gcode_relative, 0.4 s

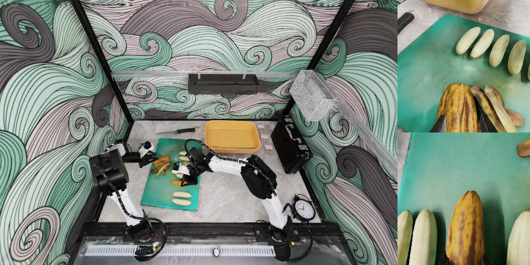R 231 145 45, -22 63 -75, 95 -2 -30, 25. L 366 312 90, 34 -79 -51, -92 -40 0, 30. Camera -134 62 892, 65 0 -76, 0 -100 0

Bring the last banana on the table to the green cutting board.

T1 G91 G1 X0.1 Y0.5 Z-0.3 A0.0 B0.1 C0.1 S24.2
T2 G91 G1 X0.0 Y0.0 Z0.0 A0.0 B0.0 C0.0 S30.6
